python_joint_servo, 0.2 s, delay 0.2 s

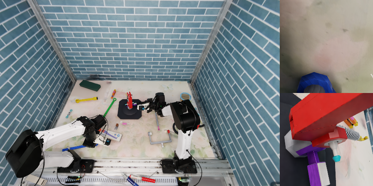R joints 15 112 51 31 -44 -78, 410 -73 81, 42 83 -37, 65 1 76, 15. L joints -36 73 35 -59 -5 63, 126 228 35, -4 13 -99, -99 16 6, 40. Camera -151 -63 861, 65 -1 -76, 0 -100 1
right.servo_j([0.260, 1.954, 0.882, 0.535, -0.768, -1.353])
right.gripper.move(0.015)
left.servo_j([-0.628, 1.269, 0.618, -1.027, -0.081, 1.099])
left.gripper.move(0.040)

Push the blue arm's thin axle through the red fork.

left.servo_j([-0.619, 1.267, 0.621, -0.976, -0.047, 1.104])
left.gripper.move(0.041)
